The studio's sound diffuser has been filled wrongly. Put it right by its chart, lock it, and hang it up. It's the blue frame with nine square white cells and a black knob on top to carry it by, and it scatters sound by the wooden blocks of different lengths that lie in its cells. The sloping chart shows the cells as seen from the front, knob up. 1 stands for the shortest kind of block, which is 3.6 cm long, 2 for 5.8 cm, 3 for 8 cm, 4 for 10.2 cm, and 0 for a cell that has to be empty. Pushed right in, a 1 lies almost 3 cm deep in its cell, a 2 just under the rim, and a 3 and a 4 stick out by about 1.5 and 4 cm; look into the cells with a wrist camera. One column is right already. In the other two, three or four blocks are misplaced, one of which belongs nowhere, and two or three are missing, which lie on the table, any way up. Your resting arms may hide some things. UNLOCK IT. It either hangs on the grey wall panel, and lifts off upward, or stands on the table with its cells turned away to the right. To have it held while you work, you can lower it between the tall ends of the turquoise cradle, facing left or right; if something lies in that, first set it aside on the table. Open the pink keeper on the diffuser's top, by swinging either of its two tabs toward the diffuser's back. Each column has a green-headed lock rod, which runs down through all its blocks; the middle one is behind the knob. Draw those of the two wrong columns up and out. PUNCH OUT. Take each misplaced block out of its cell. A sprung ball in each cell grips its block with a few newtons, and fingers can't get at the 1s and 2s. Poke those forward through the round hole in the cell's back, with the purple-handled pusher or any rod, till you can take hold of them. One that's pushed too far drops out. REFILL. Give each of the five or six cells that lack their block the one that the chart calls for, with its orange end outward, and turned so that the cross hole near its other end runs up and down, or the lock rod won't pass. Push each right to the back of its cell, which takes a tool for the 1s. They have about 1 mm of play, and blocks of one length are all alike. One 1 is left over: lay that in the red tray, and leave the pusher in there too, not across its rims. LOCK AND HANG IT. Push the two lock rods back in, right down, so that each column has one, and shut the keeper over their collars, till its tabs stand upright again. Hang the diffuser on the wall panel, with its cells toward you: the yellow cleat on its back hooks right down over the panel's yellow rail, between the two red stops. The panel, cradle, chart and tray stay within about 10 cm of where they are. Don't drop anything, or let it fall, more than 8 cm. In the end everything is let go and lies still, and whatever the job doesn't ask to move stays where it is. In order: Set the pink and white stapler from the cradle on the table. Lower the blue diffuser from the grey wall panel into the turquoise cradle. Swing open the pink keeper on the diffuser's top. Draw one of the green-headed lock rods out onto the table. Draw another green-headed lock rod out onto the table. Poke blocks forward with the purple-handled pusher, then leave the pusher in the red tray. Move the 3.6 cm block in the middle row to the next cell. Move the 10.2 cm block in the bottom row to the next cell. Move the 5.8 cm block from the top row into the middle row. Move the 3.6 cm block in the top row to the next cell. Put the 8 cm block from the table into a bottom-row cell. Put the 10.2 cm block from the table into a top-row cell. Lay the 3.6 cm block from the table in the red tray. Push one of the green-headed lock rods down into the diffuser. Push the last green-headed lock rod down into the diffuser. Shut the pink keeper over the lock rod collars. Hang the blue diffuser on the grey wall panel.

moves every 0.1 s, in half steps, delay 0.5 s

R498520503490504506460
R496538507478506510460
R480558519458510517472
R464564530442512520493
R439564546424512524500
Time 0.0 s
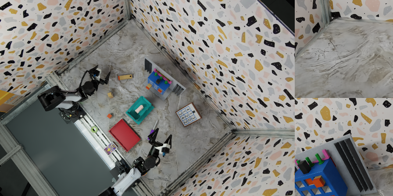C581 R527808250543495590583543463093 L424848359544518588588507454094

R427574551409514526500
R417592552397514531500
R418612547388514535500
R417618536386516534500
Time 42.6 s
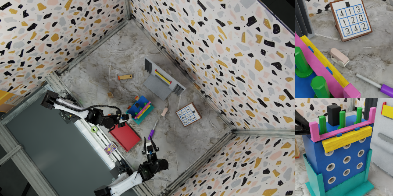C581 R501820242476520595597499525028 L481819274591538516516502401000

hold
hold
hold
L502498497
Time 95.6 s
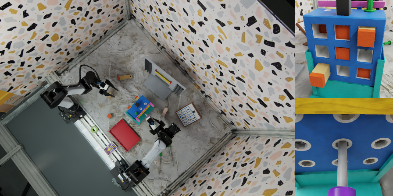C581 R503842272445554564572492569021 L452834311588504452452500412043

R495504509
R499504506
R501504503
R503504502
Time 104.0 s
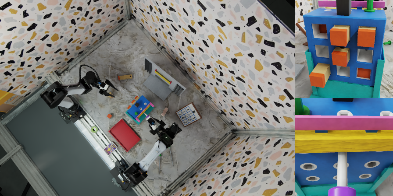C581 R503832271443551565572492569021 L452834311588504452452500412043

R511500485499498497490
R517502470
R532502452
R545500438497496501490
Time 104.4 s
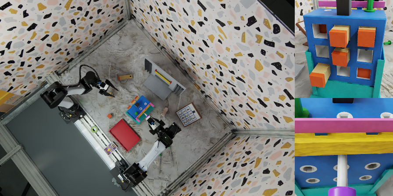C581 R503832272443550565572492569021 L452834311588504452452500412043

R552498433
R549502434497494505490
R548502449498496508490
R547508462497498510490
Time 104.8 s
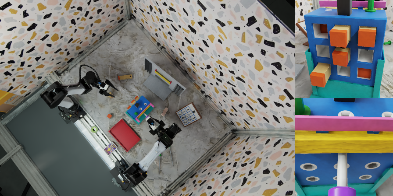C581 R505832269444551565572491569021 L452834311588504452452500412043

R546512496495498509490
R545514521494498510490
R534514540495500509490
R524516546495502509490
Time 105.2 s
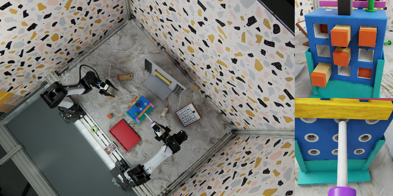C581 R514830260446552566572488568021 L452834311588504452452500412043

R496518546495500509490
R486516549496500507490
R484518539496502507490
R489518528496502507490
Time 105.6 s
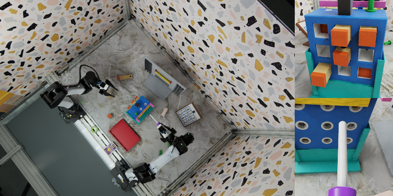C581 R523829262446552567572487568021 L452834311588504452452500412043

R493516517496504507490
R495510513497504505490
R494508510
R493502508
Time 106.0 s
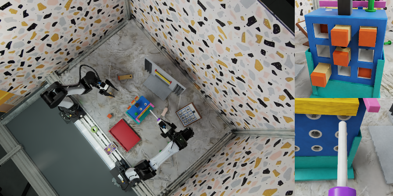C581 R520829269445552565571488569021 L452834311588504452452500412043

R495498504
hold
hold
hold
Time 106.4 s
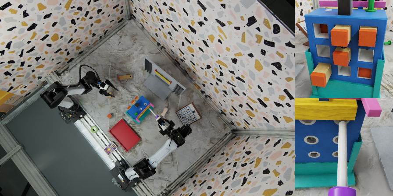C581 R518832271444551565572491569021 L452834311588504452452500412043

hold
hold
R497502501
R495502504497498501490
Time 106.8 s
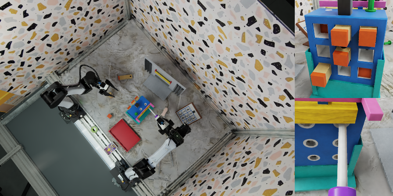C581 R517832272445551565572491568021 L452834311588504452452500412043

R493502505
R493500505
R496500502
hold
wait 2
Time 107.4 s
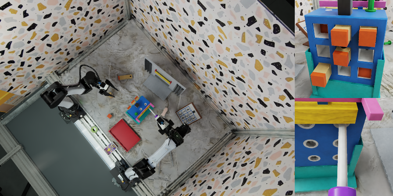C581 R517832272444551565572492569021 L452834311588504452452500412043

R499500506
R498500512
R494500515501502498490
R492500518
R493500517
R490500517
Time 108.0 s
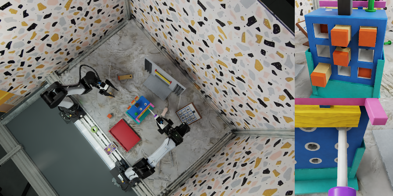C581 R516832273443551565572493569021 L452834311588504452452500412043

R487500518
R487500518
R486500517
R485500519
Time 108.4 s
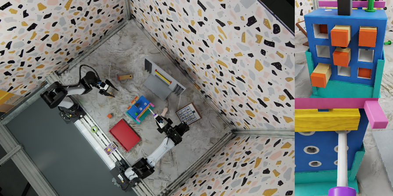C581 R515832274444551565573493568021 L452834311588504452452500412043

R485500519
R485500519
R483500518
R483500518
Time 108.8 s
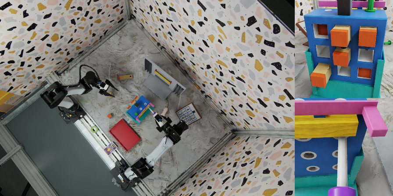C581 R513832276444551565573493568021 L452834311588504452452500412043

R488500516
R494500515
R496502511
R495504509
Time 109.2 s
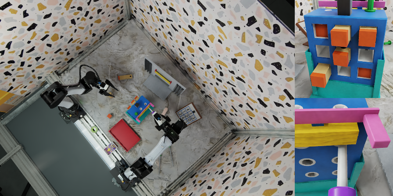C581 R511832279444551565573493568021 L452834311588504452452500412043

R493504508
R497504505
R500502504
hold
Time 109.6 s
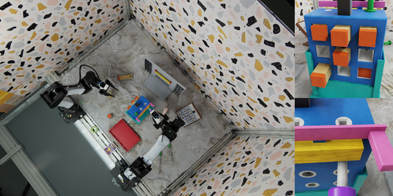C581 R509831281443551565572493569021 L452834311588504452452500412043

hold
hold
R510504487500498496490
R519504471500496496490
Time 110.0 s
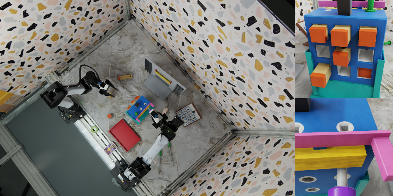C581 R508832281443551565573494568021 L452834311588504452452500412043

R534504453500496496490
R545502438
R551502430
R550504432497494505490
R547508437498494508490
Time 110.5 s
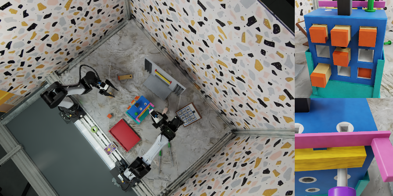C581 R508832281443551565572492569021 L452834311588504452452500412043

R544510440499494509490
R528528447498496508490
R517540454499498506490
R492568449497498505490
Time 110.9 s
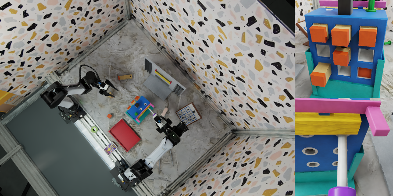C581 R517831272447554565572489568021 L452834311588504452452500412043

R474592441494500503490
R455610426494500499490
R449614416496502491490
R441610418494504490490
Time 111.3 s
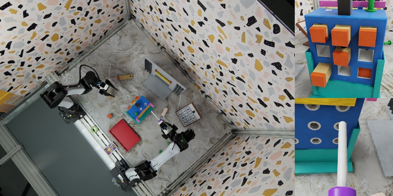C581 R524831263447553566572487568021 L452834311588504452452500412043

R436608427493504492490
R430586449493504492490
R425566466494504494490
R416538489493508496490
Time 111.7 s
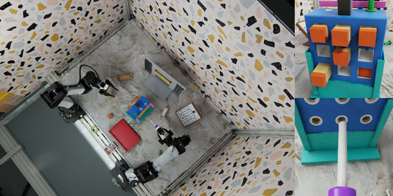C581 R514847252444553564573496568021 L452834311588504452452500412043

R406520506494508499490
R395504518493508500490
R394496524494510503490
R410494524496510502490
